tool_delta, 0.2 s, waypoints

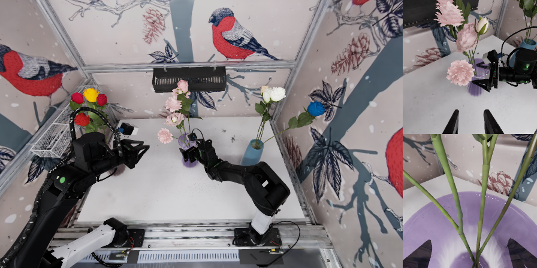R -83 703 511, -60 27 75, 78 0 62, 93. L -230 503 366, 54 43 73, 80 1 -60, 30. Camera 871, -2 77 64, 100 2 0

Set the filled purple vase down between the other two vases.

R492501455500499500501 L500500500500500500499
